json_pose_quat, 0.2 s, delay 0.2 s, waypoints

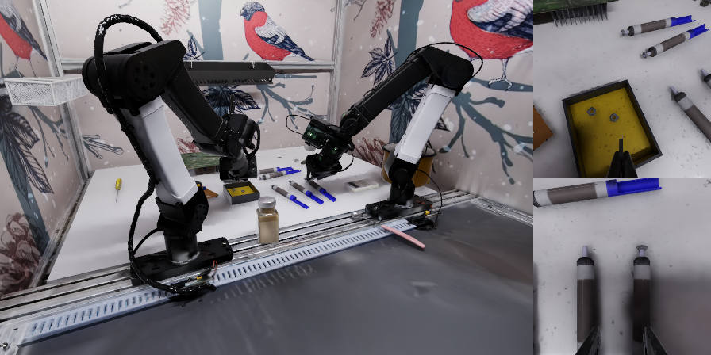R 217 -150 53, 61 1 -79, -1 -100 -2, 36. L 238 92 82, 68 -35 -64, -39 -91 9, 3. Camera -511 336 390, 85 -37 -37, -40 -92 0
{"right": {"position": [0.217, -0.150, 0.053], "rotation": [0.006, -0.946, 0.007, -0.324], "gripper": 0.036}, "left": {"position": [0.238, 0.092, 0.082], "rotation": [0.123, 0.891, -0.165, 0.405], "gripper": 0.003}}

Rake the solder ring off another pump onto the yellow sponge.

{"right": {"position": [0.216, -0.169, 0.047], "rotation": [-0.003, -0.946, 0.019, -0.322], "gripper": 0.037}, "left": {"position": [0.239, 0.092, 0.082], "rotation": [0.124, 0.890, -0.166, 0.406], "gripper": 0.000}}
